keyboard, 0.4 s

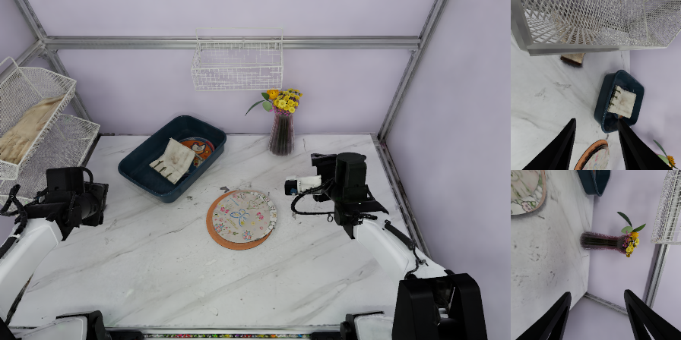R 162 619 526, -24 43 87, -10 -90 42, 69. L -425 663 456, -16 73 67, 17 -65 74, 55. Camera 824, 0 76 64, 100 0 0

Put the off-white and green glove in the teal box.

-
